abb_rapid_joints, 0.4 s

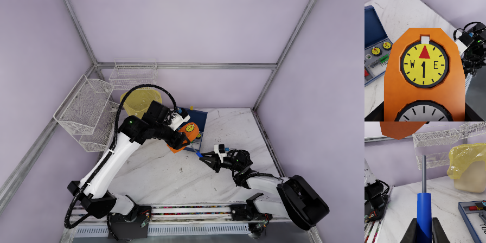R joints 24 72 13 61 -51 9, 213 -55 204, 24 97 2, 96 -24 -12, 16. L joints -37 82 103 -71 24 4, 233 46 351, 22 -68 -70, -80 -53 26, 68. Camera -128 64 901, 64 -2 -77, -2 -100 2
T_ROB_R: MoveAbsJ [24.4,72.1,13.2,60.9,-50.7,8.7], vmax, fine, tool0;
T_ROB_R: g_MoveTo 16.4;
T_ROB_L: MoveAbsJ [-36.6,82.1,102.9,-71.1,24.0,4.2], vmax, fine, tool0;
T_ROB_L: g_MoveTo 68.1;

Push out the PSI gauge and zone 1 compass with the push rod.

T_ROB_R: MoveAbsJ [26.3,75.3,15.1,73.1,-52.2,13.7], vmax, fine, tool0;
T_ROB_R: g_MoveTo 0.0;
T_ROB_L: MoveAbsJ [-35.5,84.8,103.9,-70.2,35.3,12.7], vmax, fine, tool0;
T_ROB_L: g_MoveTo 26.8;
